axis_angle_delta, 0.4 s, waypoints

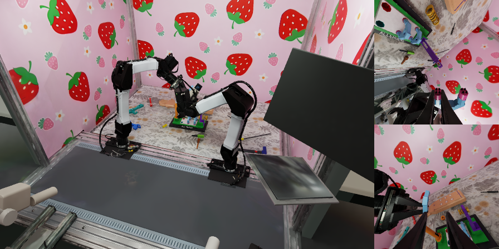R 252 -24 253, 100 2 -7, -2 -85 -53, 37. L 310 31 238, -2 -80 -60, 72 -43 55, 12. Camera -871 -350 872, 78 25 -58, 30 -95 0

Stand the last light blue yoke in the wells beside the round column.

right position: 0.9 1.4 1.5; rotation: 0.82 -0.43 -0.38 4.4; gripper: 3.8
left position: 0.3 -0.6 0.1; rotation: -0.94 0.33 0.01 1.5; gripper: 0.0
